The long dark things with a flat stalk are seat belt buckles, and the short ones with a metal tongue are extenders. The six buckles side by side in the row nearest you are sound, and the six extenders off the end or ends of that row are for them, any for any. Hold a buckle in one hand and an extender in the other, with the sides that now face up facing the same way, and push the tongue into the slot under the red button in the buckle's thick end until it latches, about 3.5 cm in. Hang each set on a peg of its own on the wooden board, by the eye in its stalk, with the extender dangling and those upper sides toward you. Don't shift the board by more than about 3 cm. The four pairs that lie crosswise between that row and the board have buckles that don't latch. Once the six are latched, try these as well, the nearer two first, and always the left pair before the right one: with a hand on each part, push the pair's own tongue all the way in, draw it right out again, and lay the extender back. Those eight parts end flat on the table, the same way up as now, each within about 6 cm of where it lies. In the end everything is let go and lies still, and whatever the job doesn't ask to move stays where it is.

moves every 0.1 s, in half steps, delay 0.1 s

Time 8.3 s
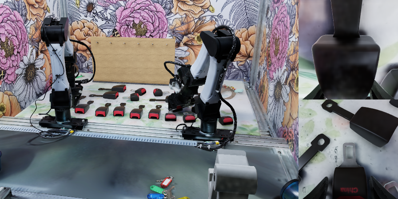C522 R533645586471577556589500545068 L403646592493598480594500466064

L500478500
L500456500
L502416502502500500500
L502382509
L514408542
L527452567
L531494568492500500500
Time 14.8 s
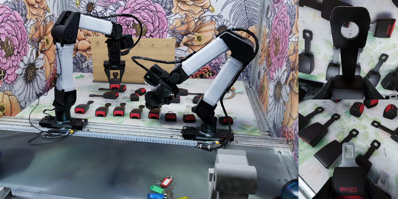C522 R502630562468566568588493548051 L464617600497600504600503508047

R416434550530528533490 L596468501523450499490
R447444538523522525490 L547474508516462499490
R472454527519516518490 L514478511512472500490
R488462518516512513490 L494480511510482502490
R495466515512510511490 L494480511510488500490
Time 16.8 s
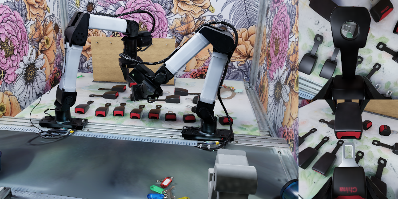C522 R490622568471551581594500533051 L480613600494599514595501532047

hold
R494496507
R491488516
R487488522
R487494524
R492508521
R490516518
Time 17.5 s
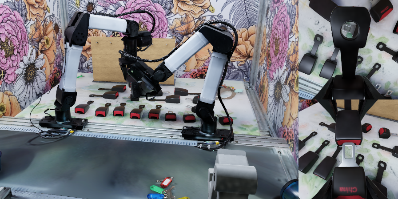C522 R489620571472551581595501532051 L480613600494599514595501532047

R488510518
R487506522
R487496524
R483490523
R478476528503498507490 L503506486492502500490
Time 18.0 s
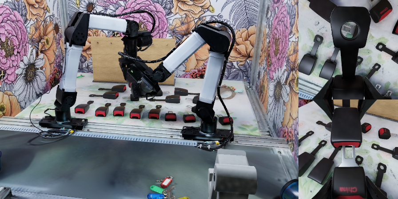C522 R489621574473552581595499532051 L480613600494599515595501532047

R475466534506500511490 L503508474486502499490
R478468528508502512490 L503510474486502499490
R481474523506500511490 L501510478487502502490
R483480515506500509490 L495510483491500502490
R485480513506500509490 L495510485493500503490
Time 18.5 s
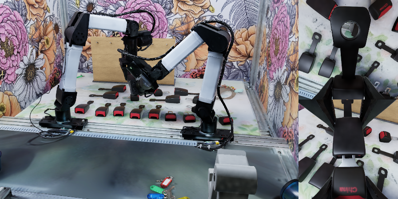C522 R487619577472551581595500532051 L481613599496599513595499532047

R485480513506500509490 L495510485493500505490
R485480513506500509490 L495510485493500505490
R485480513504500509490 L495510487493500503490
R487482512504502509490 L497508487493502503490
R491484506503500507490 L498508489493502503490
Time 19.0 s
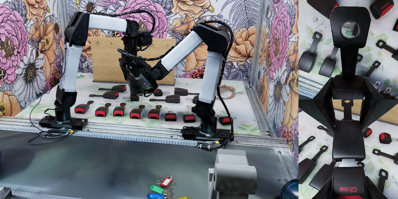C522 R487619578472550582595500532051 L481613599496599512595500532047

R491484504503500507490 L498508489495500503490
R493484505503500507490 L498508489493500503490
R493486505503502507490 L498508489
R493486505503502507490 L500508490
R495486505503502507490 L500508492
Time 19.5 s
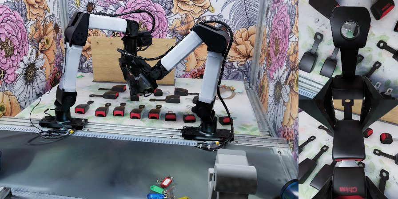C522 R486619578471550581594501533051 L480613599495599512595501532047

R495486505503502507490 L500508492
R495486505503502507490 L502508492
R495486505503502505490 L502508492
R495486505503502505490 L502506492
R497486505503502505490 L502506492
R497488505503502505490 L502506492
R497488505503502505490 L504506493
R497488505503502505490 L504506493
R497488505503502505490 L504506493
R497488505503502505490 L504506493
R497488505503502505490 L504506493
R497488505503502505490 L504506493
R497488505503502505490 L504506493
R497488505503502505490 L504506493
R497488505 L504506493
R497490505 L504506493
R497490504 L504506493
R497490504 L504508493
R500496502502500500490 L502504500500500500490
R500502500498500498490 L500502508502500500490
R502510498497498495490 L499500514506498501490
R505516497495496493490 L498498520510498500490
R505516495495496493518 L498498520510498500490
R505516495495498493518 L498498518508498500490
R504516493495496493516 L499498516508498502490
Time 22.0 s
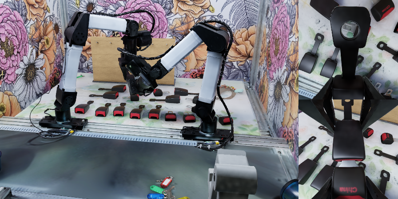C522 R485615580470547583595505532059 L480613599495599511595501532047

R524566470485490474500 L499492526512498500490
R542616456477486454500 L497488534516498499490
R545634450472486447500 L496484538518496500490
R553630431470484447500 L483470562524500501490
R560616416472482449500 L471456584528504502490
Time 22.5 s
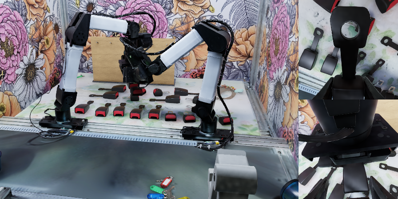C522 R482607583468537587595514529067 L480614597494600508595503532047

R587596406471478453500 L435442617538514502490
R613574409474478460500 L402434639548524504490
R641574441472476459500 L374432646558532506490
R650588465470472455500 L364428644564540507490
R654604487470468449500 L368428644567544510490
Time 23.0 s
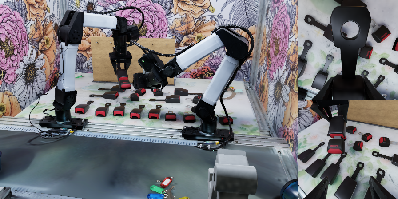C522 R495609573461543581592511538067 L464609615495597524597499525047

R648612485466464446500 L377428652569546510490
R633614476464456448500 L382428657571546511490
R623616468459450451500 L383424662573546511490
R613620458454444456500 L395418662574546509490
R600620449449440461500 L407410667574546507490
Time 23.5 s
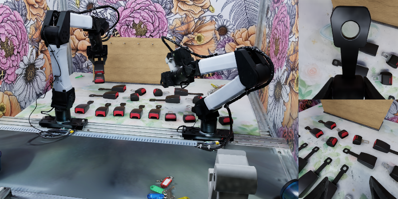C522 R526611583467549580592498539067 L435605637499587549600498504047

R583616442447436471500 L447416661564540505490
R569604441447432481500 L481428653554530505490
R558586445453432492500 L509448637542522505490
R551574449459434502500 L520450622538516502490
R529566447463440509500 L510446598536508501490
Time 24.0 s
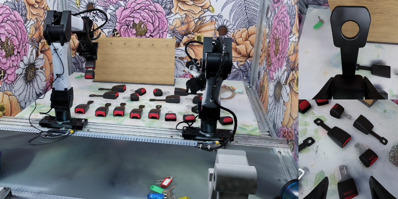C522 R555624588471571564584486553067 L425605657508579561599500488047

R507554444469448514500 L505442583536504501490
R474538439474458519500 L501438566535500501490
R452528435475470523500 L499434557535500499490
R442524433474480527500 L497432553535500499490
R442522433471486531500 L497430553533500499490
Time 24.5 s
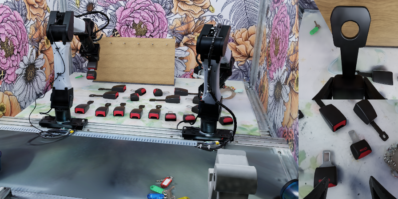C522 R565630590466576555570481569067 L426607663509578562599500485047

R444524433469490530500 L498432549533500501490
R444524433469492532500 L498434549533498501490
R450522437469494530500 L497440544531498500490
R455522442470496527500 L497450536524498501490
R464522448473498521500 L496460528518498500490
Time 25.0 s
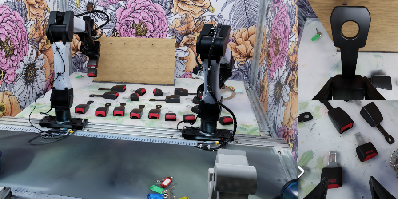C522 R563630588460575552567486572067 L427603666511574567599501484047

R471520453476500516500 L498470520514498501490
R477518461479500512500 L498482512510498500490
R483516466482500509500 L497492504
R489510475487500505500
R493508484491500504500 L499500496
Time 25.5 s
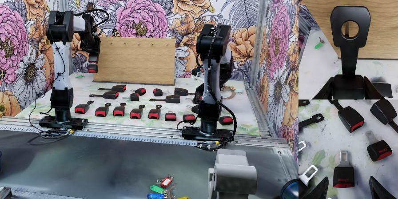C522 R559632584454576546567496574067 L427598670510568573599502484047

R496504491494500501500 L499502496
R499502496 L499504494
L499502496
R504500503 L499502496
R504500503 L499502496
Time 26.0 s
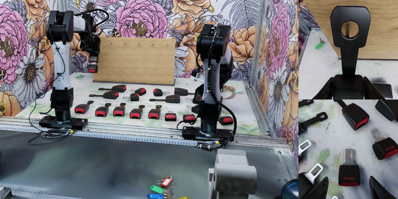C522 R558632582453577543567500574067 L427598670510568573599502485047

R504500503 L499502496
R505500503 L499502496
R504500503 L499502496
R504500503
R504500503
R504500503
R504500503
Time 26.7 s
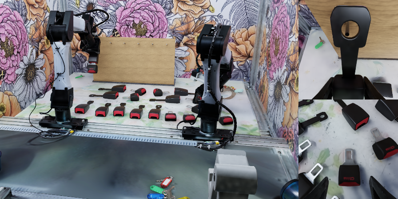C522 R559632582453577543567500574067 L427599669510568573599502485047

R504500503
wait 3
L499502504
L496504509
L496512509496500501490
L498518510
L500522510494500501490
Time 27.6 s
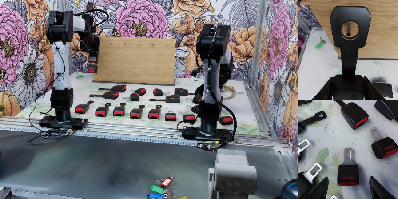C522 R559633582454577543568499574067 L426599669510568573599502485047

L500528510494500501490
L500534510492500500490
L500540512489500502490
L500540512489500502490
L500538512491500502490
L500530510492500500490
L500524508494500501490
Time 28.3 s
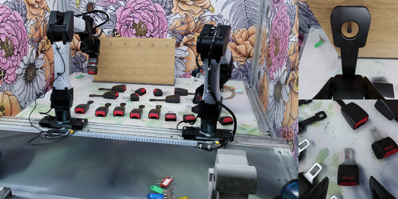C522 R559633582454577543568499574067 L426601669510569571599502485047

L500524508494500501490
L500524510494500501490
L500520508
L501510506
hold
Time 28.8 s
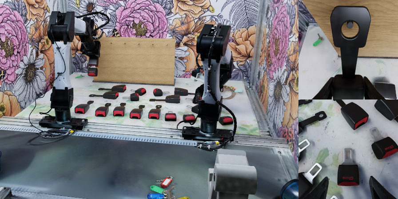C522 R559633582454577543568499574067 L426604670509571570599502485047

hold
hold
hold
hold
hold
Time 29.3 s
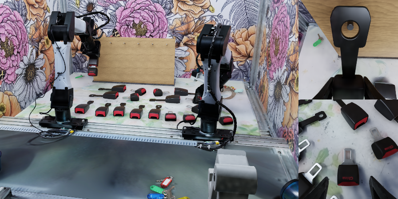C522 R559632582454577543568499574067 L426604671509571570599502485047

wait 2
L500500508
L503500517
L505504526513500498490
L505508526523500497490
L507514536542500494490
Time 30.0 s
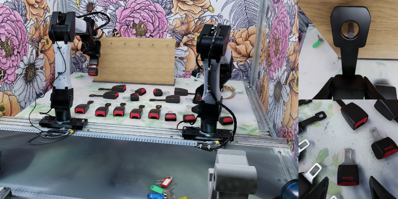C522 R559632582454577543568499574067 L426604673509570571599502485047

L509516545559500492490
L508510549568500489490
L510506549570500488490
L509502545561500490490
L510500541557500491490
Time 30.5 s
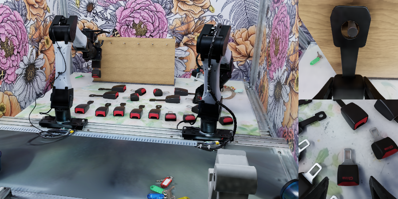C522 R559632582454577543568499574067 L427609681512543590599502486047

L506496522538500494490
L505492507524500495490
L504492499513500497490
L503494496511500496490
L503494495509500496514
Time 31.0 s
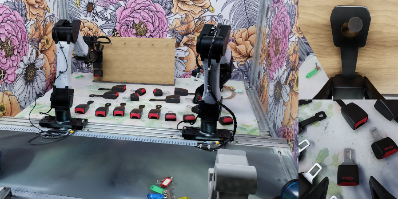C522 R559632582454577543568499574067 L428610686513527595599503486047

L505494495509502496514
L503494496507502497513
L503504495
L504514493
L503516495
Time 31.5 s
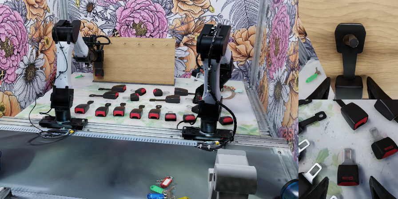C522 R559632582454577543568499574067 L428607687513521597599502487059

L499512467487500502500
L494510440479502504500
L487510393464502507500
L485498364456502507500
L484514348441502510500
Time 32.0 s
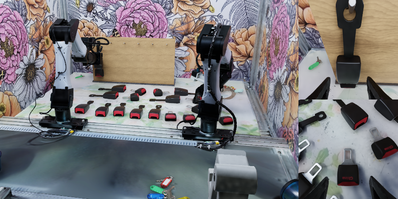C522 R559632582454577543568499574067 L427610676513531594599502486059

L487546342426504513500
L490584339413504517500
L492610329402504519500
L492612321398504520500
L495598315400506520500
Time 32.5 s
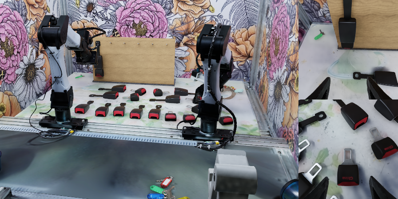C522 R559632582454577543568499574067 L424610653511558580599501485059

L493576317404504519500
L489562316408504520500
L487558314408502520500
L484556309408502520500
L482554308408502522500
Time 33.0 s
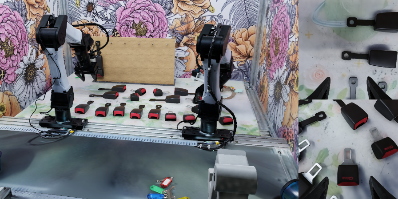C522 R559632582454577543568499574067 L426625622507593535598500480059

L480552308406502521500
L481548325412502521500
L480542339421500518500
L482524378440500516500
L486508411457500512500
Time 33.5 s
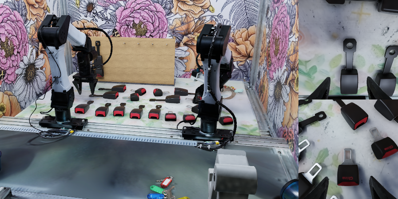C522 R559632582454577543568499574067 L425633599500600496598500479059

L487500434467500510500
L487498442474500507500
L487498444474500507500
L489498447474502507500
L490496451476502507500
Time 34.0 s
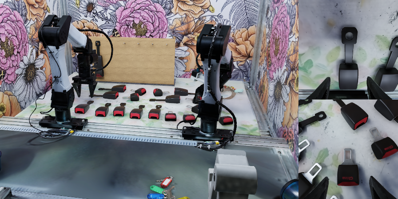C522 R559632582454577543568499574067 L424634595498599489598500479059

L490496457480502506500
L490494467485500505500
L493496476489500504500
L495496485493500503500
L497498493
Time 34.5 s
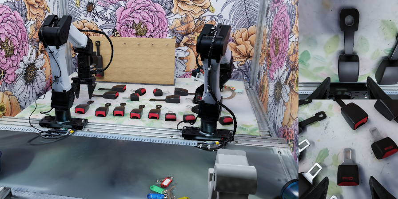C522 R559632582454577543568499574067 L423634591496598481598500479059

hold
hold
hold
hold
R500520500 L499520504
R500536500 L501536504
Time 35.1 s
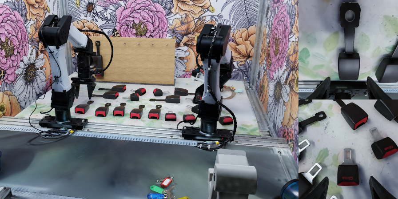C522 R559633582454577543568499574067 L423634590495598480598500479059

R498546500 L501548504
R497538495 L504536511
R498532498 L505530517507500497500
R500528500 L506526520509500498500
R498532498 L503528515507500497500
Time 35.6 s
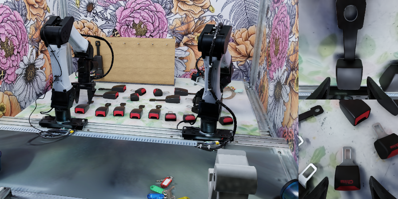C522 R559638582454577543568499574067 L423640588495597477598500479059

R497530495 L503526513507500497500
R499528496 L503524513507500497500
R497526495 L503522513
R497528495 L503522513
R497524493 L503518513
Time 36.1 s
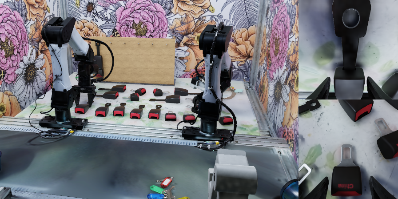C522 R559642583454577543568499574067 L423644589495597478598500479059

R497518493 L503514513
R497512493 L504508511
R495510493 L502506509
R496510491 L502504509
R496510489 L503504507
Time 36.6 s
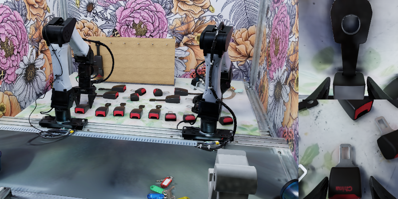C522 R559644583454577544568498574067 L423646589495598479598500479059

R496508491 L503504507
R497504495 L501502504
hold
hold
hold
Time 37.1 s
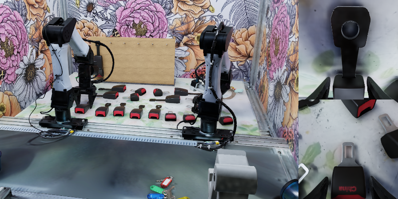C522 R559645582454577543568499574067 L423646590496598481598500479059

hold
R498502500500500500460 L500500500498500500460
R500502500500500500460 L500500500498500500460
R500500500500500500460 L500500500500500500460
R500500500500500500460 L500500500500500500460
R500500500500500500460 L500500500500500500460
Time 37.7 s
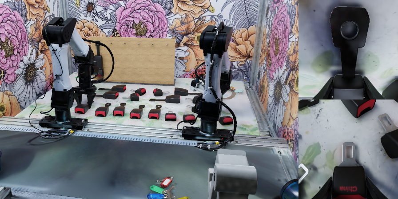C522 R559645582454577544568499573051 L424646590496598480598500479047

R500472500500504502490 L500476500502496500490
R500444500502506502490 L500452500504494501490
R492394498507510506490 L504410501508488500490
R485354503513516505490 L505372503512482500490
R437374487514522511490 L534368505516474501490
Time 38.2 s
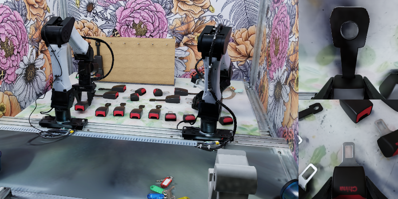C522 R559637582455576547570498571051 L424640591496598483598500481047

R391414465511524517490 L560380496514470503490
R358464446506528522490 L591416492512466502490
R364492448502538521490 L607438497512460502490
R376492468508550520490 L615452507516456501490
R387478491516562522490 L619458516518452502490
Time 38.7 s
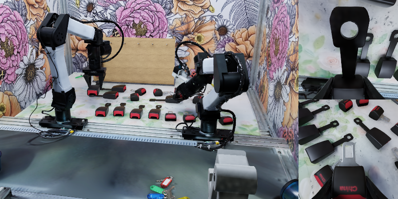C522 R532625569451570552569496572051 L440622593497600494600502493047

R394468509522574523490 L620460523520450500490
R393454523531582529490 L621458527525450499490
R381440545538582534490 L618456530527452499490
R360416563546578546490 L618456532526452501490
R361396582548568555490 L598460530524456501490
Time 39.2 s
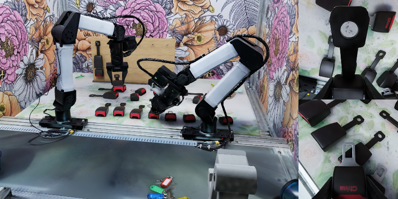C522 R508634559467573559580488559051 L467617596498600503599502514047

R374394578543554558490 L576464528522462502490
R420408561533540548490 L533470517518472504490
R457426542525526536490 L507474514514480503490
R478438526521518525490 L492478509510488502490
R483446521518512520490 L492478509510492502490
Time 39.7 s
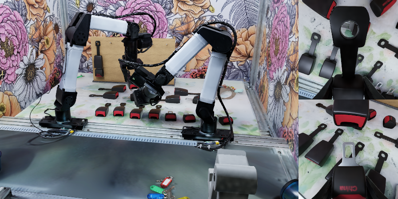C522 R492628566472559576592495538051 L480615599496599510596501529047

R484450519517510518490 L496480509508496500490
R484452517515510517490 L498478510508496500490
R485456515513508515490 L500480508509498498490
R487464512510506510490 L501484506507498497490
R494476507507504507490 L500490502
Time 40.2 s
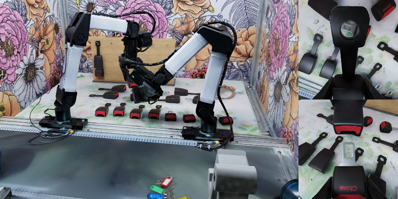C522 R490624568472553580594498534051 L480614600494599512595502532047

R500488502 L500490500
R502496500 L500492500
L500492498
L500492498
R502504498 L502496500
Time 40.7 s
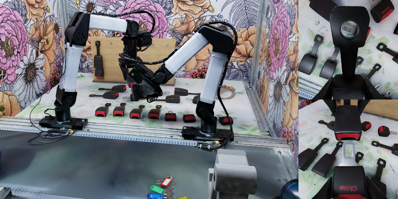C522 R490621569472550582595500532051 L480613601494599513594501533047

R500504498 L502500500
R500504498
R502504498
R502504498
R502504498
R502504498
R497500505499498496490
R493496513
R490496518
R485496523
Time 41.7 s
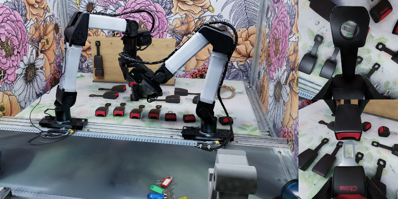C522 R490621569472550582595500533051 L480612600495599514595500533047

R485502523
R484510519
R486512520
R485508521
R485500525
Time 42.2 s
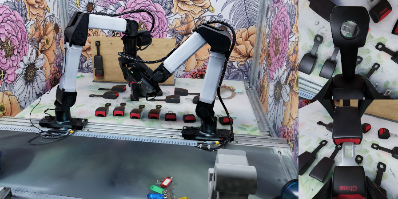C522 R489621573473551582595499532051 L480612601495599514595500533047

R483492523
R478480528501498504490 L503506486494502501490
R475468534505500507490 L505510475488504500490
R476472530507500507490 L503512474487504502490
R479476524507502507490 L503512476487504502490
